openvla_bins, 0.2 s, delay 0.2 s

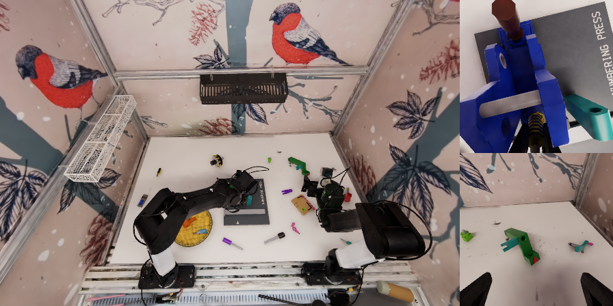R 393 117 906, 12 -55 83, 99 8 -9, 89. L 31 204 884, 12 26 96, 97 17 -16, 14. Camera 883, -1 -64 -77

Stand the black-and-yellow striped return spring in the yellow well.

128 128 128 128 128 128 255 128 132 130 118 125 130 0
